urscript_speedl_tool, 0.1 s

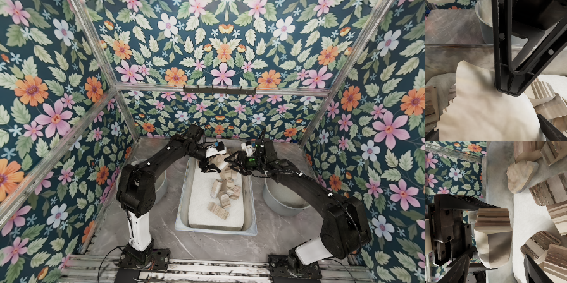R 90 631 463, -80 49 35, 51 86 -3, 57. L 37 652 476, 79 61 -5, -6 0 -100, 81. Camera 865, 1 72 69, 100 -1 0

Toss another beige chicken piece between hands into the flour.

speedl(in_tool([-0.009, -0.013, -0.016, 0.03, -0.01, -0.02]), a=5) # right
rq_move(95) # right
speedl(in_tool([0.004, 0.001, -0.004, 0.00, 0.00, 0.00]), a=5) # left
rq_move(34) # left
